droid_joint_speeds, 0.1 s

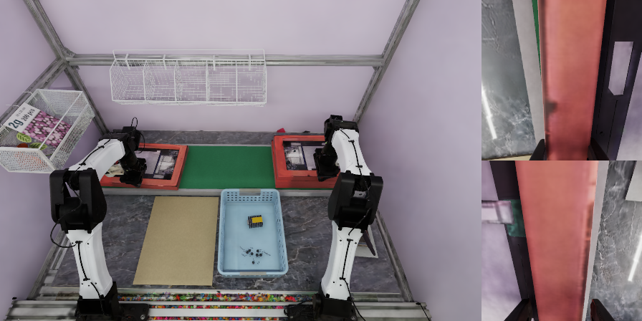R joints -8 128 121 -78 -2 81, 451 -362 108, 7 0 -100, -100 0 -7, 44. L joints 1 124 102 -62 -6 -86, 443 329 58, 9 9 -99, 100 -5 8, 31. Camera -108 -61 873, 63 0 -78, 0 -100 1

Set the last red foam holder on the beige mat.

[0.01, 0.02, 0.43, -0.49, 0.04, -0.06, 0.51, -0.01, -0.10, -0.20, 0.18, -0.04, 0.02, 1.00]
